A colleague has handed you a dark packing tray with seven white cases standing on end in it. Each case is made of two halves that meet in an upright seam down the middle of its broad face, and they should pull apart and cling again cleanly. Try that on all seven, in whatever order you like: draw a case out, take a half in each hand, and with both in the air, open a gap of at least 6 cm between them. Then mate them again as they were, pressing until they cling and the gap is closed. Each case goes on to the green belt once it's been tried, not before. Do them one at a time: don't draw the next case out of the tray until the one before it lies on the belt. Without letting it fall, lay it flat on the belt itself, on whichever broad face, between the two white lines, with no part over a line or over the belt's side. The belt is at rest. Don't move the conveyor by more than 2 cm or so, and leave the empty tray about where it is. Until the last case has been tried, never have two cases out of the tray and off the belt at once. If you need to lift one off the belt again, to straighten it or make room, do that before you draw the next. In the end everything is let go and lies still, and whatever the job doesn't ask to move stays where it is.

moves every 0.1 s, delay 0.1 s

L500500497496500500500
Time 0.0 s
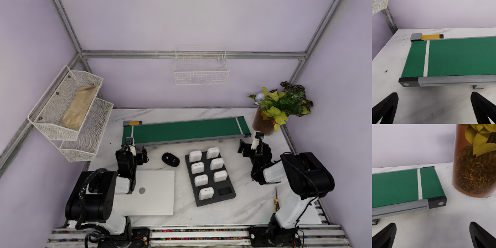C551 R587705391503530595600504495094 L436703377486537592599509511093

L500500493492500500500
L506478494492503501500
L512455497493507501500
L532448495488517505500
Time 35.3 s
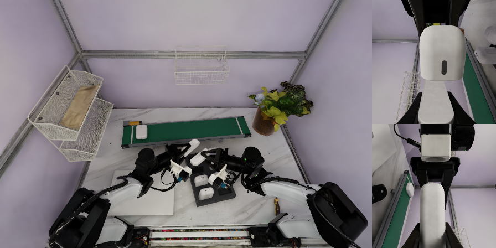C551 R518667347404503528498400502027 L503667357584501554499600500027

L476502518499491500490
R501498499 L488503509498495500490
R500498498 L494504505498497500490
R500498499 L497504502
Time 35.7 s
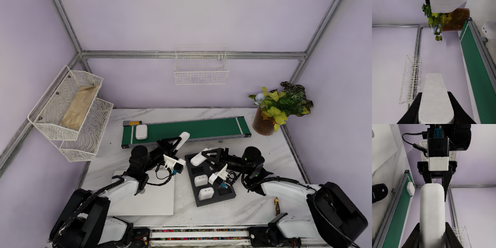C551 R519667347404503528498400503027 L496666363578500562499600501027

L497504502
L498504502
L498504502
L498504502
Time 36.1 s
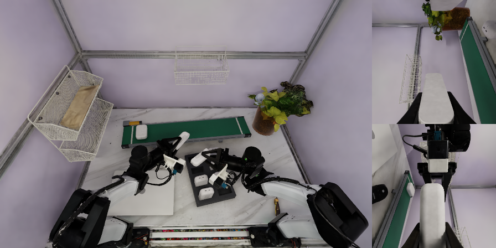C551 R519667347404503527498400502027 L496666363578500563499600501027

L498504501
L499504501
L499504500
L500504500
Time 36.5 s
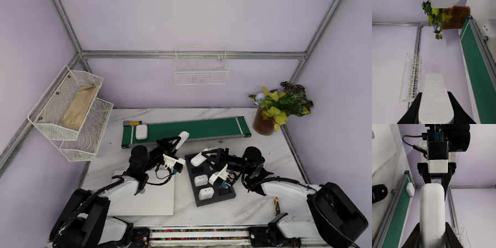C551 R519667347404502527498400502027 L495666363577500563499600500027

L500504500
L500503500
L500503500
L500503500
hold
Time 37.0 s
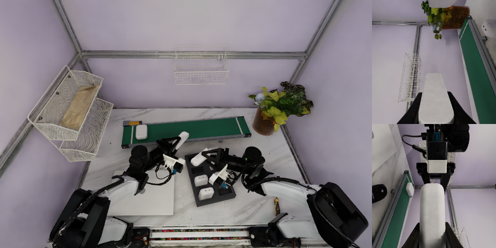C551 R519667347404502527498400502027 L495667364577501563499600499027

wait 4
L506501495500503500490
L512500491500505500490
L522500483500508500490
L531500477500511500490
L534500473500512500490
L531500473500512500490
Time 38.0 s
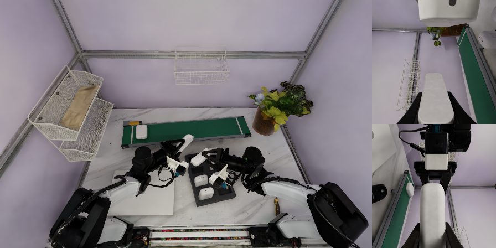C551 R519667347404502527498400502027 L501667359582501557499600499027

L524500478500509500490
L520500481500508500490
L515500484500506500490
L513500486500506500490
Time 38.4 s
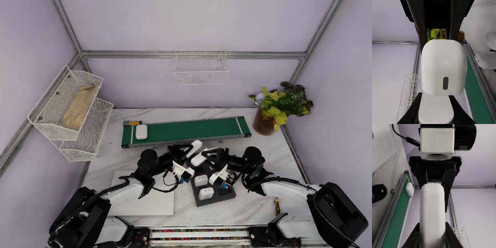C551 R519667347404502527498400502027 L508667353587501549499600499027

R500500502500502500490 L516500481500508500490
R501500504500503500490 L520500475500511500490
R501500506500504500490 L523500470500514500490
R501502506499505500490 L526498465501516500490
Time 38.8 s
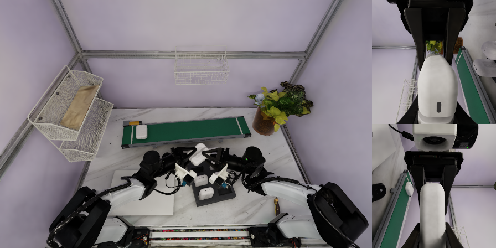C551 R519666347404502528499400501027 L512668350589502546498600499027

R501502507499505500490 L527498461501518500490
R501502507499505500490 L527498460501519500490
R501502507499505500490 L526498460501519499490
R501502507499505500490 L525498460501519499490
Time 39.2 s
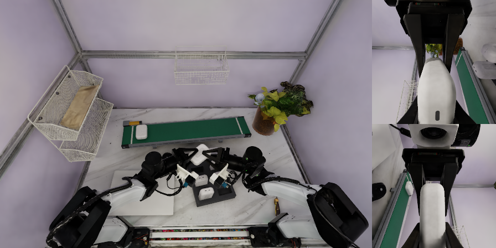C551 R520666347404502528499400502027 L513668349589502546498600499027

R500502506499505500490 L525498460501520499490
R500501506499506500490 L524498460501520499490
R500502506499506500490 L524498460501521499490
R500502507499506500490 L524498460501521499490
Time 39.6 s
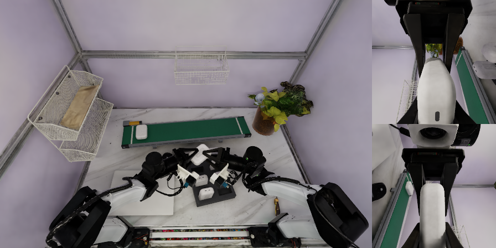C551 R520666347404502528499400502027 L513668349588502547498600499027

R499502507499505500490 L524498461501520499490
R499502507499505500490 L524498461501520499490
R498501502499502500490 L511498479501512500490
R496502498499499500490 L498498497501504500490
R496502498 L495498500501502500540
R496501498 L493498503501501500540
R497501498 L496500501500501500540
